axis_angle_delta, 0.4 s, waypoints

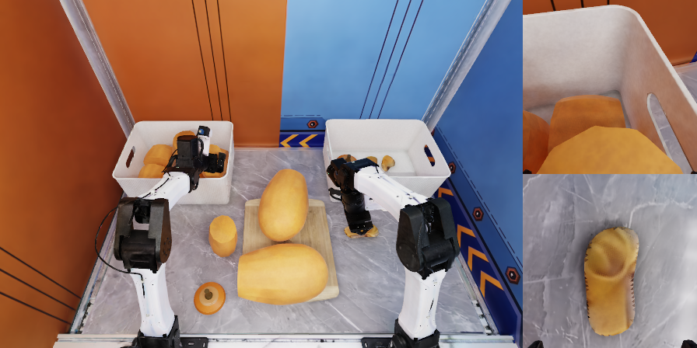R 355 -247 78, 0 -34 -94, -100 -6 2, 85. L 580 240 152, 84 -22 -49, -25 -97 0, 93. Camera -129 57 873, 65 1 -76, 0 -100 -1

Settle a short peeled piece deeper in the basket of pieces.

right position: 0.9 -0.5 -2.0; rotation: 0.19 -0.45 -0.87 2.5; gripper: 8.4
left position: -2.0 0.3 4.0; rotation: -0.01 0.77 0.64 2.2; gripper: 9.3
